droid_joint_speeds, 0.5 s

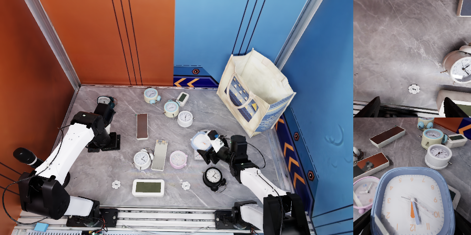R joints 8 67 23 10 -32 -23, 298 -172 116, 62 62 -48, 72 -69 4, 88. L joints -13 81 72 -76 -2 -20, 246 255 162, 9 2 -100, 13 -99 0, 78. Camera -139 -19 964, 57 -2 -82, 1 -100 3

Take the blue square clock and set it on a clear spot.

[-1.18, 0.53, 0.21, -0.65, -0.56, -1.25, 0.50, 0.00, 0.00, 0.00, 0.00, 0.00, 0.01, 0.17]
